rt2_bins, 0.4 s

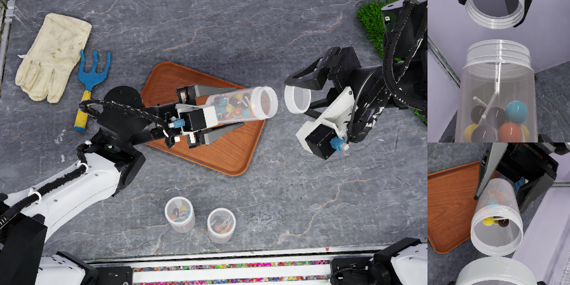R 255 -100 332, 28 69 -67, 47 51 72, 56. L 276 -3 253, 18 -98 3, -86 -17 -48, 55. Camera -17 46 864, 35 -2 -94, -4 -100 1

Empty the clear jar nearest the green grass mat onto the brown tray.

0 129 114 97 101 142 116 213 137 142 111 141 144 132 218
